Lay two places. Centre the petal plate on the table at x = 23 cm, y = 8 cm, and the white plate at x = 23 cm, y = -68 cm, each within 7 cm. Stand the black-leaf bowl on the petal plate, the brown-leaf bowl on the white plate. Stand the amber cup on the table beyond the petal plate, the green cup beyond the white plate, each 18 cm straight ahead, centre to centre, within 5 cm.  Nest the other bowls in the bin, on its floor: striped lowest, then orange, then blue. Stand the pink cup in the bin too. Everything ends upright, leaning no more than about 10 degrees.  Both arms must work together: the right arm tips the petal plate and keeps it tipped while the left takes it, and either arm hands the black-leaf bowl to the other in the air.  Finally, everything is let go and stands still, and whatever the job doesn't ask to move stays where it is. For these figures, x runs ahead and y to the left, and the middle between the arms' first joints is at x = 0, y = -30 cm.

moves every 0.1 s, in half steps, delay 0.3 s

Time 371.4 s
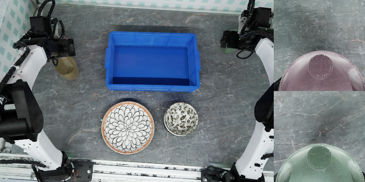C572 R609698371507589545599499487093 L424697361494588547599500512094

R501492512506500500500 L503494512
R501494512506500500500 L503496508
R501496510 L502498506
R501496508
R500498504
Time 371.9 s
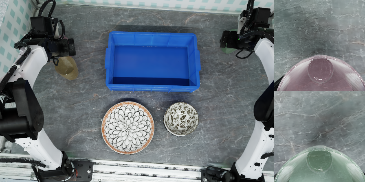C572 R609698371507589545599499487093 L424698362494588548599500512094

hold
hold
hold
R500502496
R500504496
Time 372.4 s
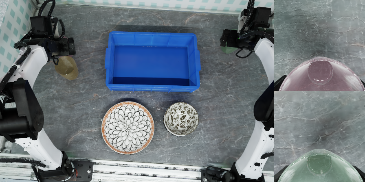C572 R609698373507588548599499487093 L424697363494587549599500512094

R500502496
R498504496
R500502496
R500502496
R500502496
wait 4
R500498500500500500460 L500500498498500500460
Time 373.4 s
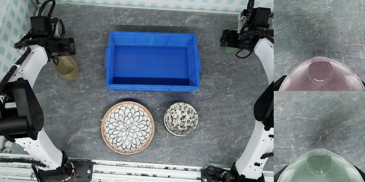C572 R609698373507588548599499487093 L424697363494587549599500512094

R500498500500500500460 L500500498498500500460
R500500500500500500460 L500500498498500500460
R500500500500500500460 L500500498500500500460
R500500500500500500460 L500500498500500500460
hold
hold
